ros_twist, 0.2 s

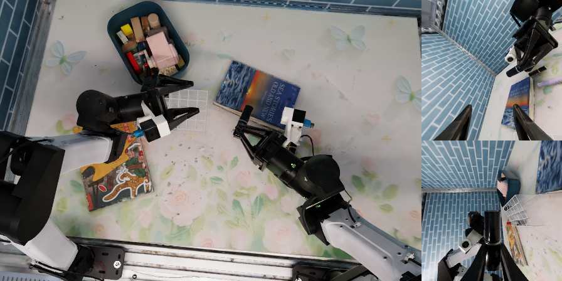R 317 -47 158, 59 80 -11, -6 -10 -99, 19. L 371 67 187, 21 -97 10, -61 -21 -76, 57. Camera 152 5 750, 23 2 -97, 9 -100 0

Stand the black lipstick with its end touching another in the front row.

right_twist: {linear: {x: 0.009, y: -0.005, z: 0.006}, angular: {x: -0.01, y: -0.01, z: -0.01}}
right_gripper: {position: 0.013}
left_twist: {linear: {x: 0.003, y: -0.100, z: -0.001}, angular: {x: 0.14, y: -0.64, z: -0.28}}
left_gripper: {position: 0.058}
